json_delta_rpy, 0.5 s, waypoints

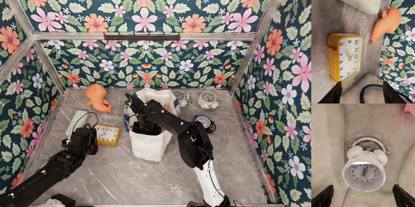R 337 -11 79, 4 8 -100, -11 -99 -8, 91. L 311 237 129, 80 0 -60, 60 0 80, 60. Camera -124 -57 900, 64 0 -77, 0 -100 0

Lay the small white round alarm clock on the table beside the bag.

{"right": {"position": {"x": 1.1, "y": 3.5, "z": -54.3}, "rotation": {"roll": 0.0, "pitch": 0.0, "yaw": -0.4}, "grip": 1.00}, "left": {"position": {"x": -0.1, "y": 0.0, "z": -0.1}, "rotation": {"roll": 0.0, "pitch": 0.0, "yaw": 0.1}, "grip": 0.66}}
